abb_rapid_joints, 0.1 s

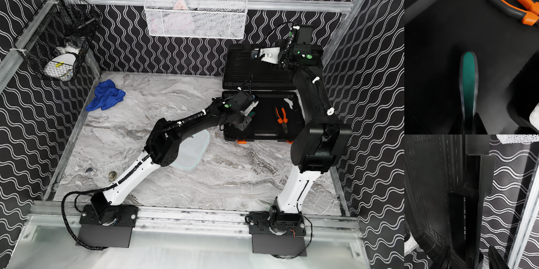R joints 1 107 110 -31 -1 -91, 556 -290 324, 87 4 -49, 49 3 87, 39. L joints -51 154 142 -39 -4 -5, 428 -200 56, 44 -43 -78, -70 -72 0, 12. Camera -159 -36 855, 53 2 -85, 5 -100 1
T_ROB_R: MoveAbsJ [1.3,107.4,109.9,-30.9,-1.2,-90.9], vmax, fine, tool0;
T_ROB_R: g_MoveTo 39.5;
T_ROB_L: MoveAbsJ [-51.2,153.9,141.9,-39.3,-4.0,-5.0], vmax, fine, tool0;
T_ROB_L: g_MoveTo 12.5;

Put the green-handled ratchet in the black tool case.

T_ROB_R: g_MoveTo 38.9;
T_ROB_L: MoveAbsJ [-51.3,153.2,141.5,-39.0,-4.1,-5.1], vmax, fine, tool0;
T_ROB_L: g_MoveTo 0.0;
